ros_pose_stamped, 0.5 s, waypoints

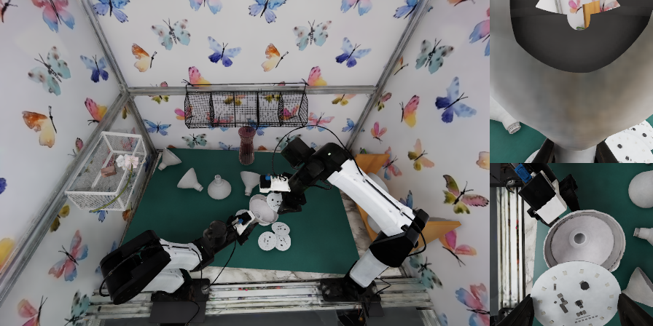R 213 -37 285, -3 43 -90, 100 3 -2, 77. L 216 43 143, 60 -78 -18, -80 -57 -19, 33. Camera -149 81 885, 66 0 -75, 0 -100 1
right_pose: {position: {x: 0.2132, y: -0.0374, z: 0.2849}, orientation: {x: -0.681, y: -0.698, z: -0.148, w: 0.164}}
right_gripper: {position: 0.0773}
left_pose: {position: {x: 0.2156, y: 0.0434, z: 0.1429}, orientation: {x: 0.654, y: -0.403, z: 0.599, w: 0.227}}
left_gripper: {position: 0.0334}

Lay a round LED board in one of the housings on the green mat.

right_pose: {position: {x: 0.2173, y: -0.0223, z: 0.2843}, orientation: {x: -0.665, y: -0.701, z: -0.167, w: 0.196}}
right_gripper: {position: 0.0707}
left_pose: {position: {x: 0.2098, y: 0.0274, z: 0.1684}, orientation: {x: 0.625, y: -0.389, z: 0.633, w: 0.238}}
left_gripper: {position: 0.0000}
